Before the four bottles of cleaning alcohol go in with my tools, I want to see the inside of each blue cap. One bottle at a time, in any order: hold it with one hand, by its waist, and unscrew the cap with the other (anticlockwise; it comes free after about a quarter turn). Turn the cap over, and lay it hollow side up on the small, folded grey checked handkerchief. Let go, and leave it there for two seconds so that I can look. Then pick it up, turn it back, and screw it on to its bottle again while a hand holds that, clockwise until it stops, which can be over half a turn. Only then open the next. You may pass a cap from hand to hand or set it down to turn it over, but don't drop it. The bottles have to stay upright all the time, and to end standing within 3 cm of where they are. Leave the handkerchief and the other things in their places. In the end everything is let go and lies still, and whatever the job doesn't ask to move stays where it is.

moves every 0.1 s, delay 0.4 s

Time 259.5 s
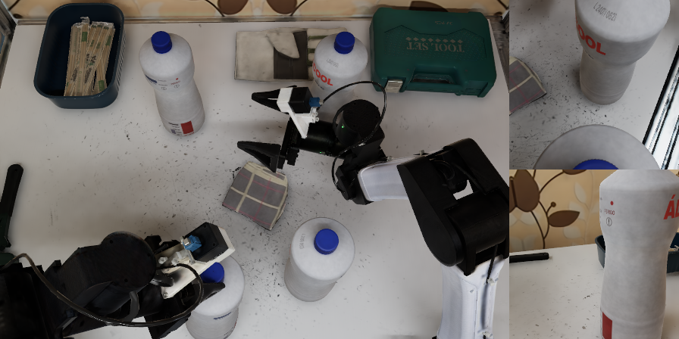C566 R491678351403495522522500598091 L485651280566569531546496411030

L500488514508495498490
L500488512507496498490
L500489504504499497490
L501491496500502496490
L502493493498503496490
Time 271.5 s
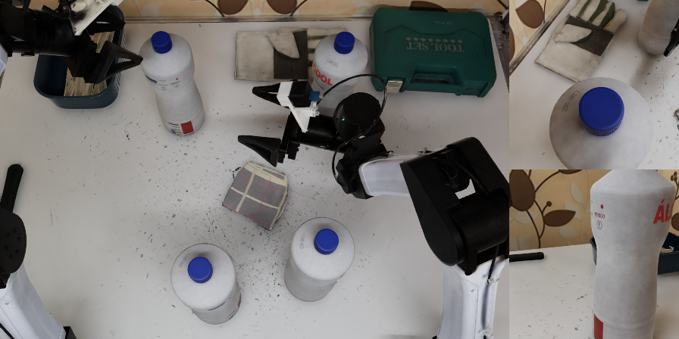C566 R491678354403496523523500597091 L448646367568562539547503412069

L503500500499502496500
L502500499499501497500
hold
hold
hold
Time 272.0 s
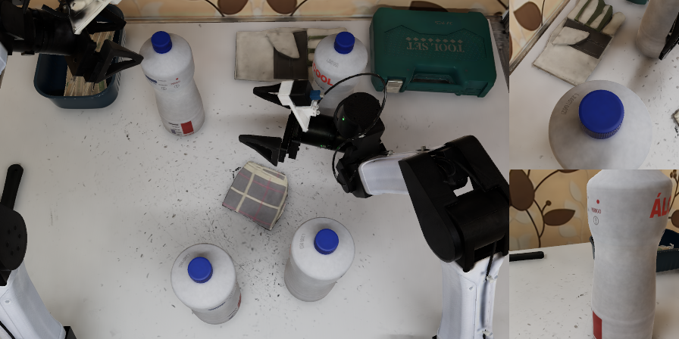C566 R492678354403496522522500597091 L449646368570561537547501411069

hold
hold
R500498500 L506502503499500502500
R500495500 L514504506
R500495500 L519507509499500503500
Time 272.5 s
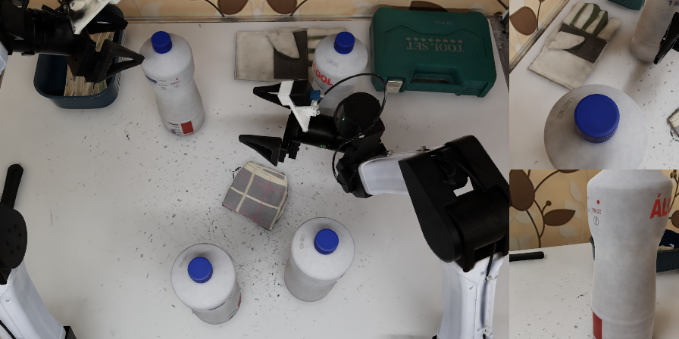C566 R492678354403496522522500597091 L449645367572559537546500411069

R501495500 L521510510499500503500
R501495500 L517509511500499504500
R500495500 L512508512501498504500
R500495500 L508506511502497504500
R500495500 L507505510502497503500
R500495500 L507506509502498503500
R500494500 L506508508501498503500
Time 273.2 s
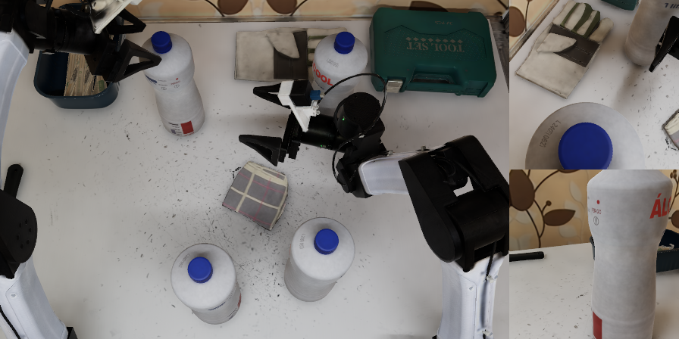C566 R492678354403496522522500597091 L456648369572561533544497410069

R500493500 L506511507500498503500
R500493500 L506513507500498503500
R500493500 L505513506499498503500
R500496500 L504511506500498503500
L502509505500498503500
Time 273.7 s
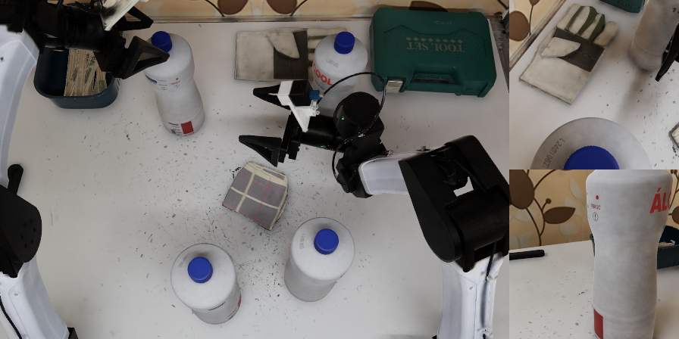C566 R492678354403497522522502597091 L458648371571561535545499411069

L501508504500499503500
L501507503500499503500
L501507503500499503500
L501506503
L501504502
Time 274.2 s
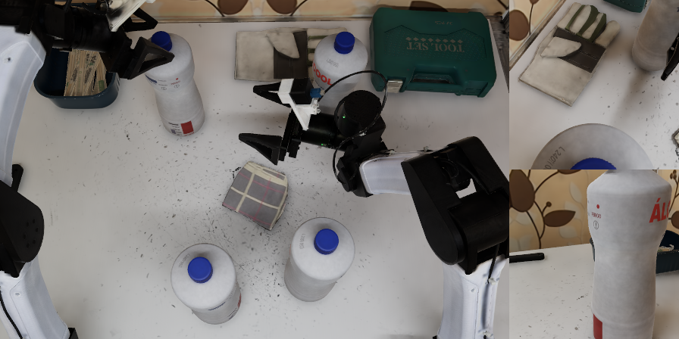C566 R492677354403496522522501597091 L459650372571561535545499411069

L500503501
L500502501
hold
hold
hold
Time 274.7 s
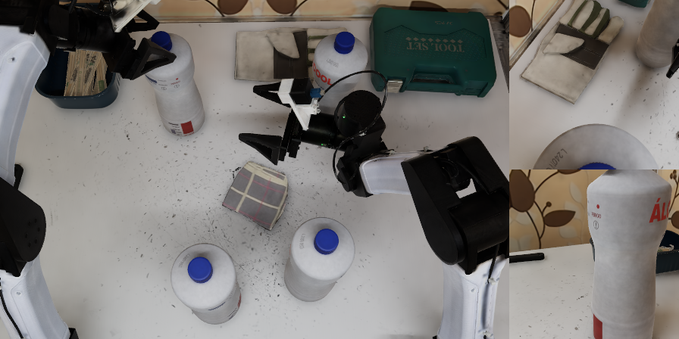C566 R492677354403496522522501597091 L460651373569563536546500411069

hold
hold
L500499499500500500460
L500499499500500500460
L500499499500500500463
L499501499499500500483
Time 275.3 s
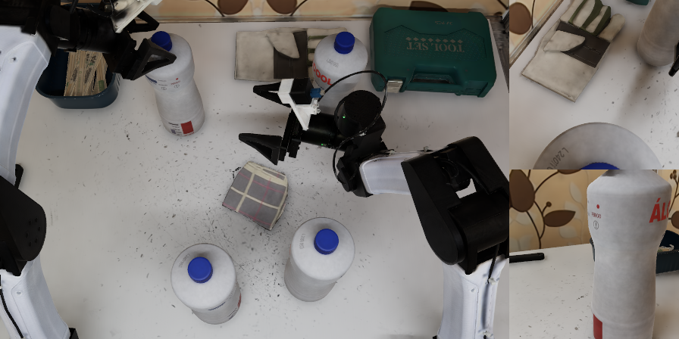C566 R492677354403496522522501597091 L460652373569563536546500411069

L499501498499500500484
L499501498499500500485
L499501499499500500485
L499487499
L499472499
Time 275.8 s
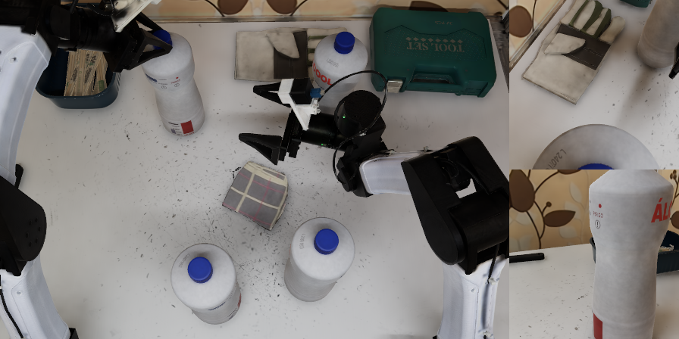C566 R492676354403496522522501597091 L460652373569563536546501411030

L500473499
L501474495
L502475493504501498490
L502475494505501497490
L502475494505501497490
L502475494505501497490
L503475494505501497490
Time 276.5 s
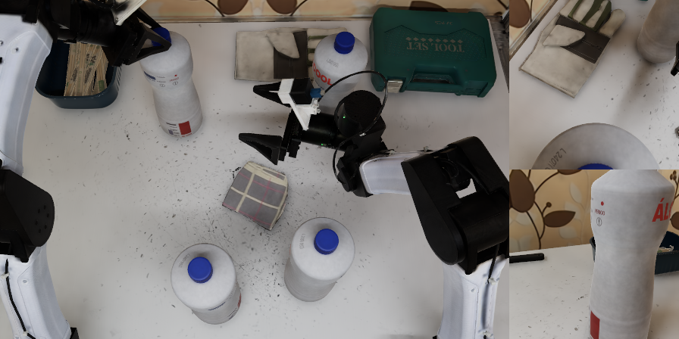C566 R492676354403496522522501597091 L459651374567566533546497412030

L503475495505501497490
L503476495505501497490
L502477497506501497490
L503478501507501497490
L503481504508502498490
L504487506507502498490
L503493506505502498490
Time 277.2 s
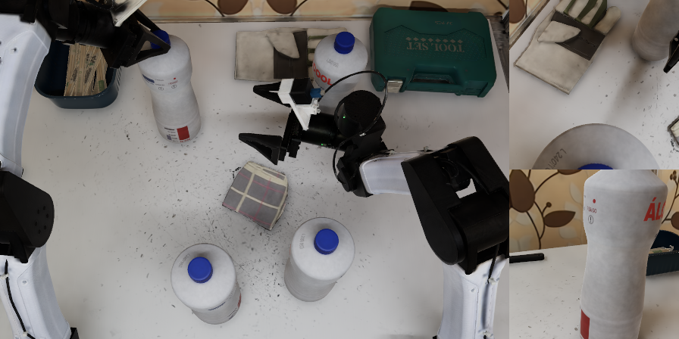C566 R492676354403496522522501597091 L459651372567567532547495412030

L503498504503502498490
L502500503
L502501502
L501502502
L500503501
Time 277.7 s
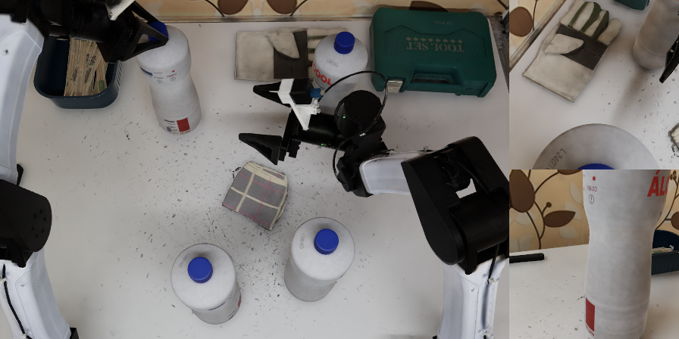C566 R492676354403496522522501597091 L460645372568564535547499412030

L500504501
L500504501
L500504501
L500504501
L500504501
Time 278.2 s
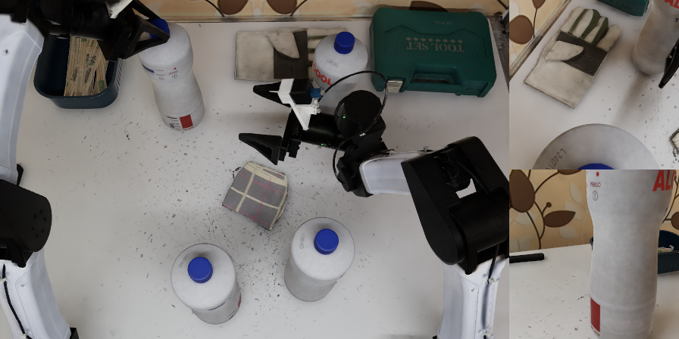C566 R492676354403496522522501597091 L460644373569563536546500411030

L500504501
L500498501
L500492501
L503492498
L506498495
L511508489495501501490
L515509484495502501490
L521503479497502501490
L521495477500502501490
L518488479
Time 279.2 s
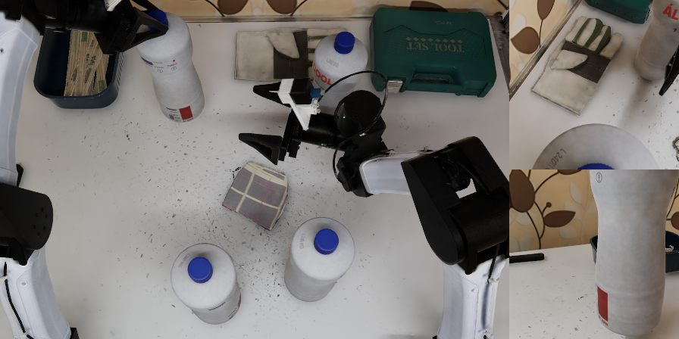C566 R492676354403496522522501597091 L461642373570562536545501411030

L509486487503499501490
L505489492503498501490
L503494494502497502490
L503498494501497502490
L503498493500497502490
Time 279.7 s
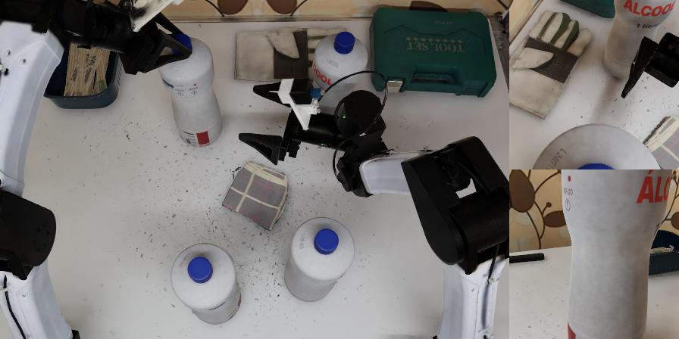C566 R492676354403496522522501597091 L471644365573563528538497408030

L504496493501497502490
L503495494501497502490
L502494494501497502490
L501495495501497502490
L499496497501497503490
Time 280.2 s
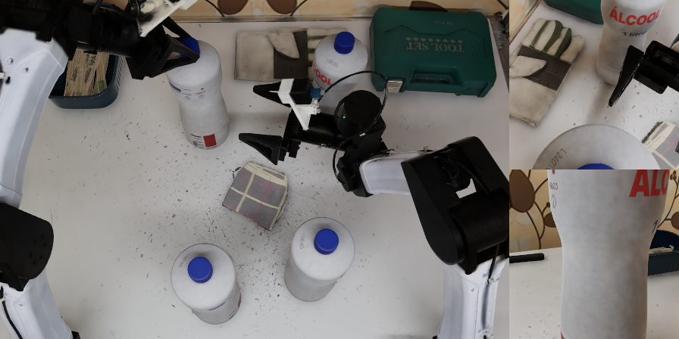C566 R492676354403496522522501597091 L474644363573562528537498407030

L498497498501496503490
L496497499501496503490
L495497500501496503490
L495496500501496503490
L495496500501496503490
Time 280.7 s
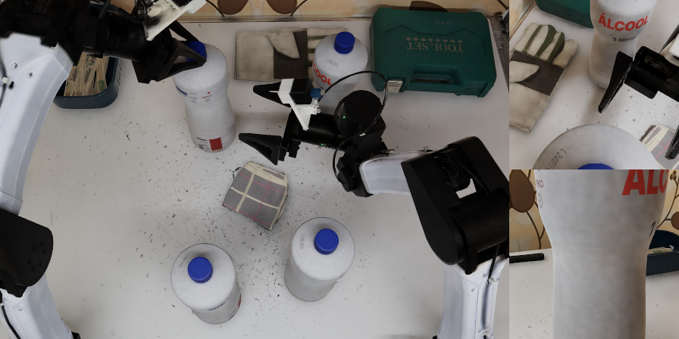C566 R492676354403496522522501597090 L476643361574562527536498407030

L496496499501497502490
L497497499
hold
L500503500
L500504501
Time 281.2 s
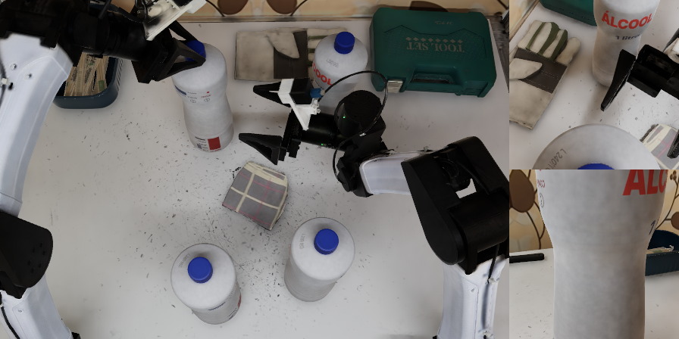C566 R492676354403496522522501597090 L475643361572563529538499407030

L500503501
L501502501
hold
L501502501
hold
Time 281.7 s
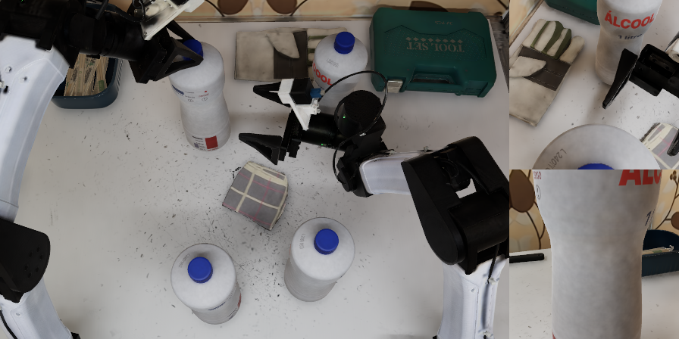C566 R492676354403496522522501597090 L474642361571563530539500408030

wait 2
R500500501 L500511501
R500500502 L501520501
R485500506501500503500 L500520500
R471500510501500505500 L500510499
R469500511501500505500 L500495500504500499490
R465498508501500505500 L501488501506500499490
R469495508501501505500 L500489500505500499490
R471494511502502505500 L500491499503500500490
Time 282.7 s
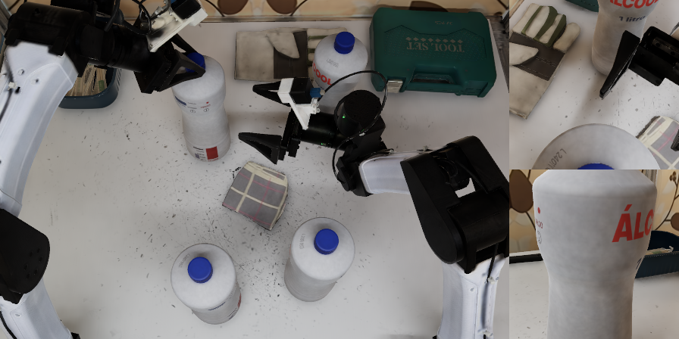C566 R490677356403494522522500598090 L474651360571565527539495408030

R477497509500502505500 L499492498
R481499508500502504500 L499493498
R484499507499502504500 L499492498
R485497507500502503500 L499493498
R485497505500501503500 L499495498
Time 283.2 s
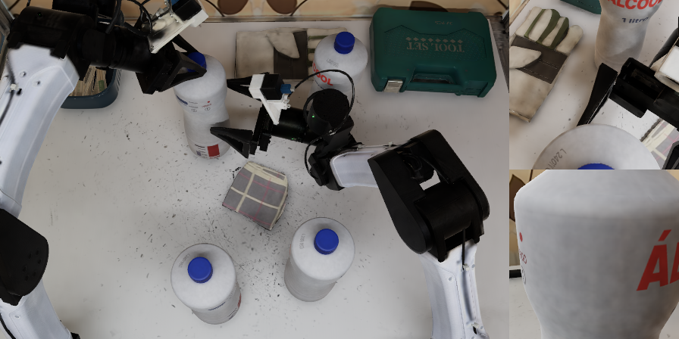C566 R477677358403490520521499598090 L475650361571564529539498408030

R486498504 L500497499
R487499504
R487500504499501502500
R488500503
R490502503
